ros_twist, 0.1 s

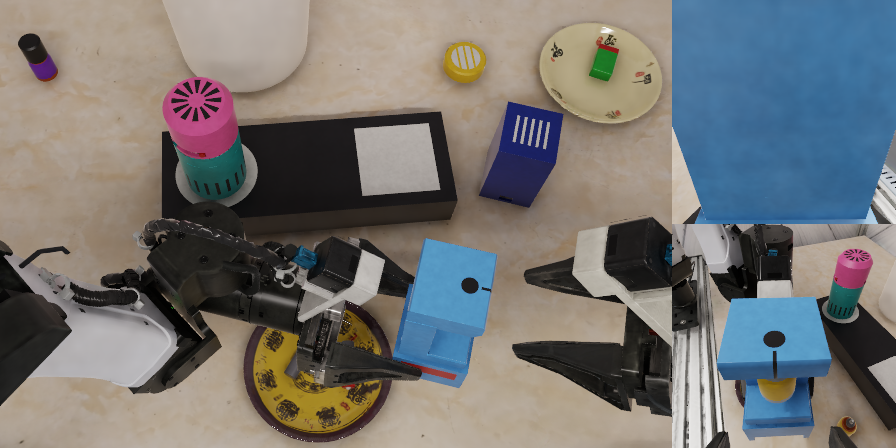R 153 -156 263, 23 87 -44, 96 -28 -3, 52. L 170 -78 164, -25 -97 -1, -97 25 2, 64. Camera 3 -2 745, 41 -2 -91, -1 -100 2

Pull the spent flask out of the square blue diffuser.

right_twist: {linear: {x: 0.016, y: 0.063, z: -0.034}, angular: {x: 0.03, y: 0.02, z: 0.03}}
right_gripper: {position: 0.052}
left_twist: {linear: {x: 0.000, y: 0.000, z: 0.000}, angular: {x: 0.00, y: 0.00, z: 0.00}}
left_gripper: {position: 0.023}
